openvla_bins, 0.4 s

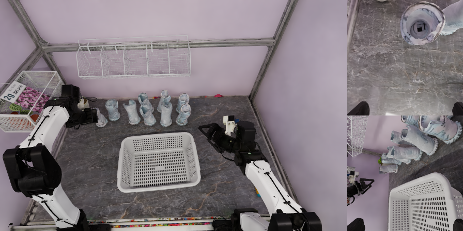R 136 79 792, -68 -25 69, 48 56 68, 88. L -418 27 887, -12 24 96, 97 -20 17, 83. Camera 876, -1 -64 -77

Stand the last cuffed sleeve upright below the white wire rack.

128 128 128 128 128 128 255 128 127 128 128 128 128 239
